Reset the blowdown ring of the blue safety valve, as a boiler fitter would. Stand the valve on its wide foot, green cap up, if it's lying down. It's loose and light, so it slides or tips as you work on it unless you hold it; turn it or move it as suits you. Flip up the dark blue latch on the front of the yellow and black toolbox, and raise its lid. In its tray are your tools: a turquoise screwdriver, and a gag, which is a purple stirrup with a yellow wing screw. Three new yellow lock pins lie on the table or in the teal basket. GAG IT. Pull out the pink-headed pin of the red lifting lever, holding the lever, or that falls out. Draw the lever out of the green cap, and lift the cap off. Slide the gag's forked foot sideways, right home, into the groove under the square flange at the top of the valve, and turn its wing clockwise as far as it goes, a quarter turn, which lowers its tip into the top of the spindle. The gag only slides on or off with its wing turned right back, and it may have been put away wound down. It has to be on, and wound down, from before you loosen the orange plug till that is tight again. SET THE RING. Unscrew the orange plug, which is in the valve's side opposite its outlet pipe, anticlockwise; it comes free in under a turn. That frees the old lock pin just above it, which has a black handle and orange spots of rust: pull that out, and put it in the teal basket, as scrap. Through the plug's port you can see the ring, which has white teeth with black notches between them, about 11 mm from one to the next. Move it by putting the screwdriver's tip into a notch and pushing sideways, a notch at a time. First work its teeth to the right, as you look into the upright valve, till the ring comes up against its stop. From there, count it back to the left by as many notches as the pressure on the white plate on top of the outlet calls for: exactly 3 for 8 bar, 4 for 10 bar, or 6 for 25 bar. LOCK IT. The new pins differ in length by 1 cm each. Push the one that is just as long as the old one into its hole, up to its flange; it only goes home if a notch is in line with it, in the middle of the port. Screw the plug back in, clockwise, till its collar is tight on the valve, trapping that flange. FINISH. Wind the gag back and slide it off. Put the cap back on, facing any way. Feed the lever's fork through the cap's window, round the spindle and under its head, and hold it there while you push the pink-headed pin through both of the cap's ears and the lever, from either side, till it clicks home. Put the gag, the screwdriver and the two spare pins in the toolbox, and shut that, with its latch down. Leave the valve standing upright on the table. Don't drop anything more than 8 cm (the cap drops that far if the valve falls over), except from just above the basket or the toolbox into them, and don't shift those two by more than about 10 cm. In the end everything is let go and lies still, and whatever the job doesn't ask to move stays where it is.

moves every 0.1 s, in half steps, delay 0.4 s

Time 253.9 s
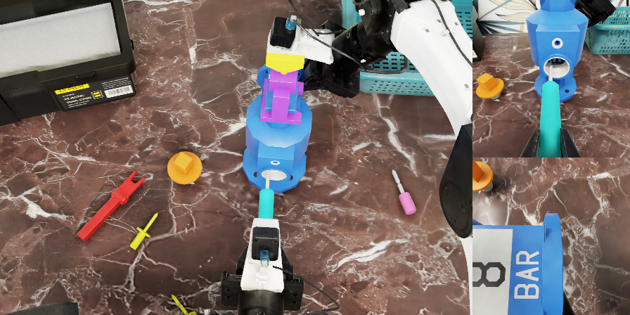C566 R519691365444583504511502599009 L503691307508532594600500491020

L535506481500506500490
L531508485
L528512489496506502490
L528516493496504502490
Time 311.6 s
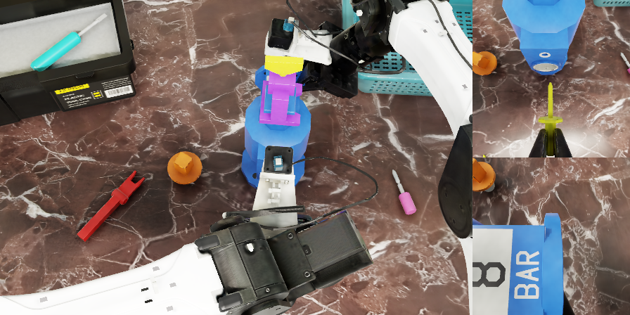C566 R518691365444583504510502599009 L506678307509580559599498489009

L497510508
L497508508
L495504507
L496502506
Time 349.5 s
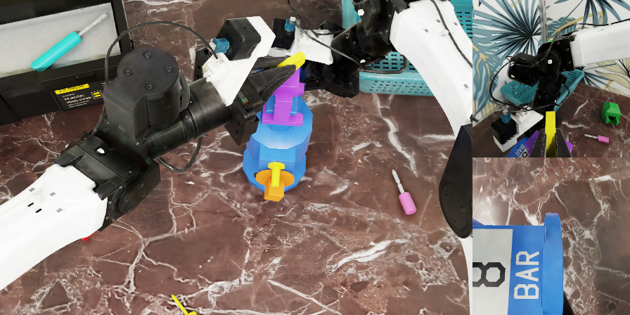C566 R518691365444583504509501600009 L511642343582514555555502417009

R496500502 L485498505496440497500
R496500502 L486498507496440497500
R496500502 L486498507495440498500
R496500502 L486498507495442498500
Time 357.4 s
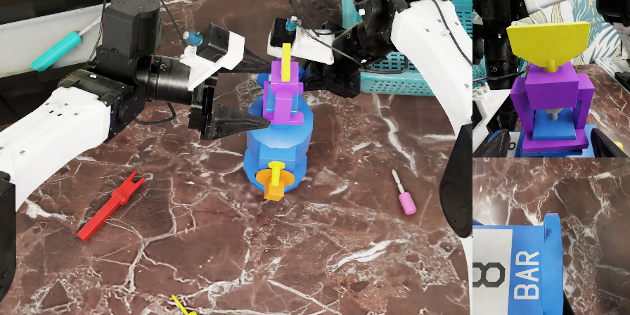C566 R519691365444583504510502599009 L506662344598517490490501401079

L512504501
L508502503
L508502503
L507502501
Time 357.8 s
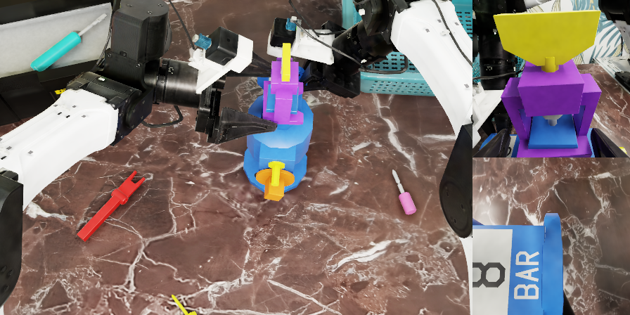C566 R519691365444583504510502599009 L508664343598517490490500401079

L507502501
L507502501
L503502501
hold
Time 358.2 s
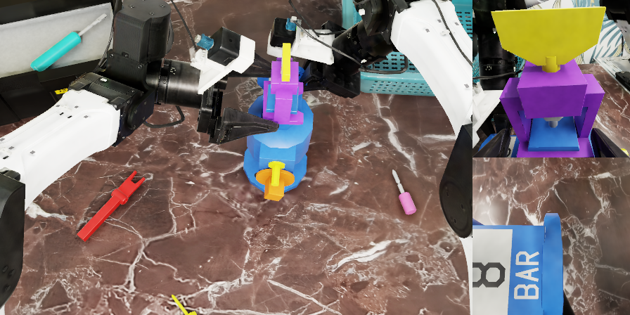C566 R519691365444583504510502599009 L509664343598518490490500400079

hold
hold
hold
hold
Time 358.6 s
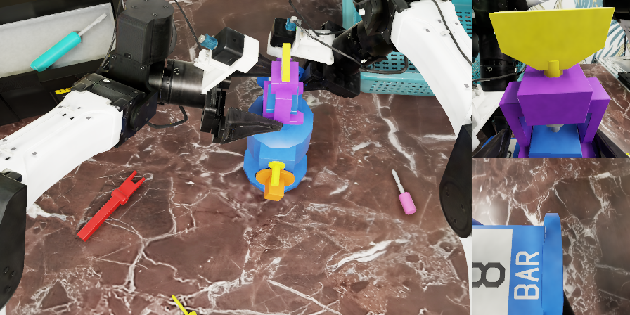C566 R519691365444583504510502599009 L510664343598518491491500400079

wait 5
L500500496
L501500493
L501498493
L502494495
L503490496
L503488496
L503488496
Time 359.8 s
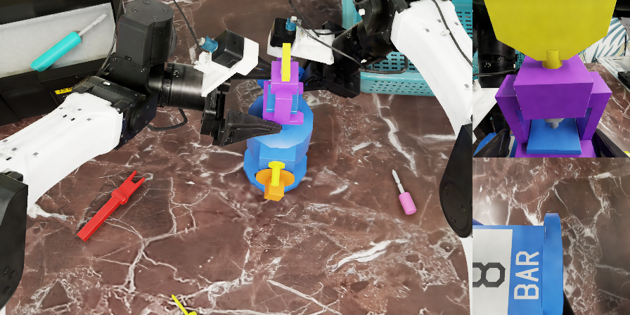C566 R519691365444583504510502599009 L509665343598519492492499400079

L503488496
L503488496
L501490497
L500490500
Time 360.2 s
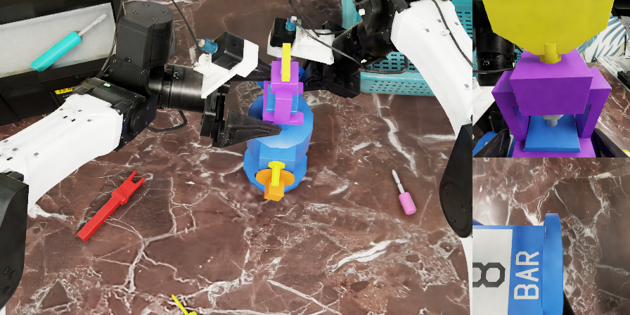C566 R519691365444583504510502599009 L509666343598519491492499400079

L500490500
L500490500
L500490500
L500490500
L500492500
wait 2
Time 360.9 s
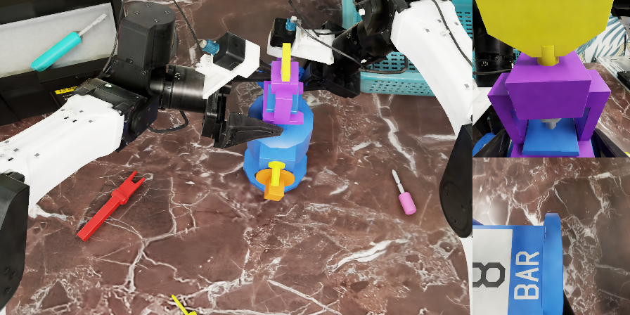C566 R519691365444583504510502599009 L510666342598519491491499400079

hold
hold
L500500500500500500460
L500500500500500500460
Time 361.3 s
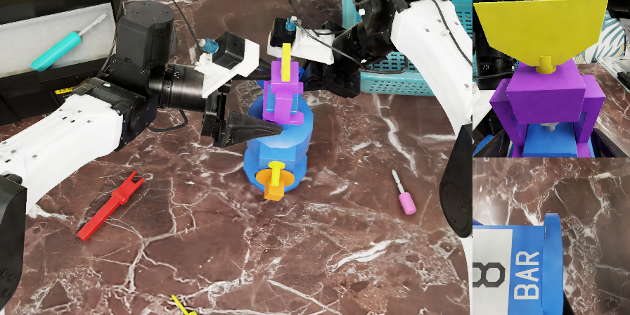C566 R519691365444583504510502599009 L510665342598518492491500400079

L500500500500500500460
L500500500500498500460
L500500500500498500460
L500500500500498500460
hold
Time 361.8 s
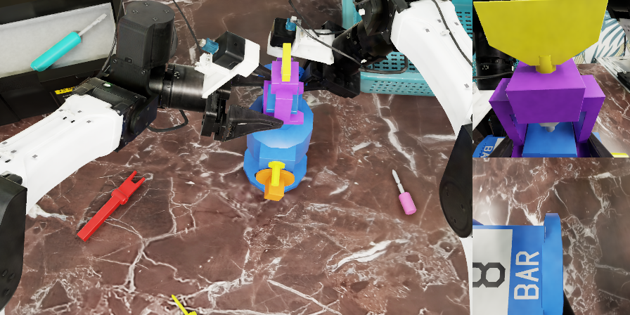C566 R519691365444583504510502599009 L510665342598518492491500400060

hold
L496500502
L490500503
L481500502
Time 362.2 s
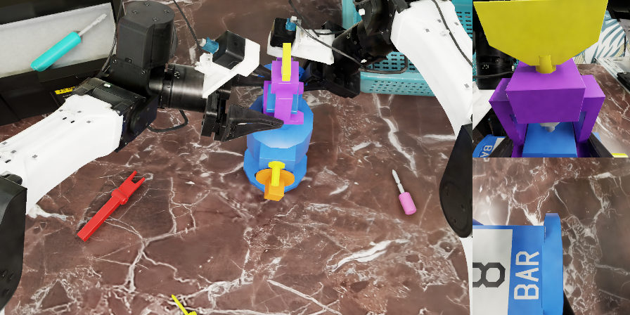C566 R519691365444583504510502599009 L510665342598518492492499400060

L475500503
L473500500
L476500501
L473500500
L470502501
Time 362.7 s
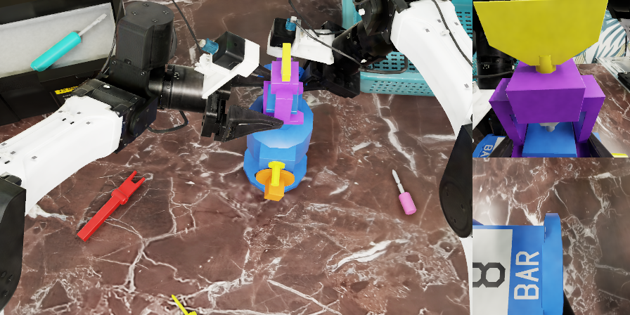C566 R519691365444583504510502599009 L510665342598518492492500400060

L465502501
L463502502
L470502501
L476502501
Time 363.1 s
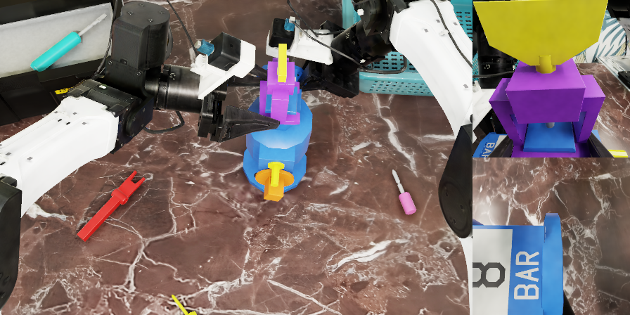C566 R518691365444583504510502599009 L508664342598518493492501400060

L484502499
L487502500
L487502500
L490502498
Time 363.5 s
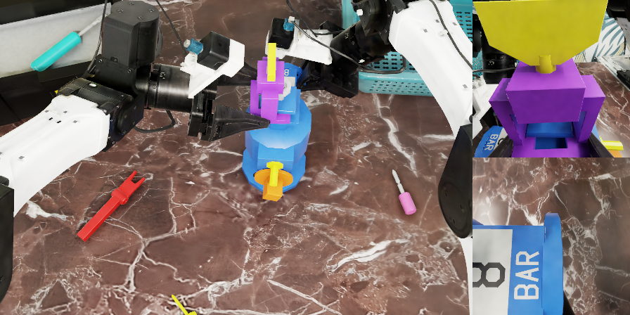C566 R518691365445583504510502599009 L505664343598518493492500400060

L495502498
hold
hold
hold
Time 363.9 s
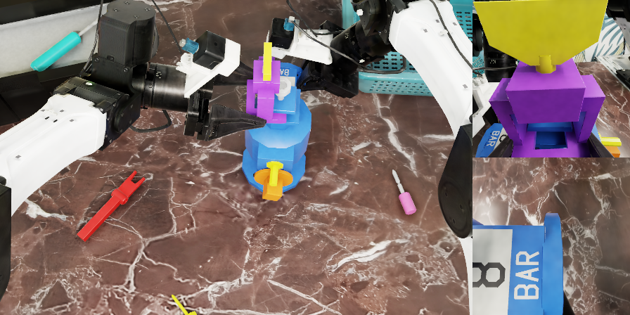C566 R518691365444583504510502599009 L504664343598518493492500400060

hold
L486500498
L471500501
L457500503
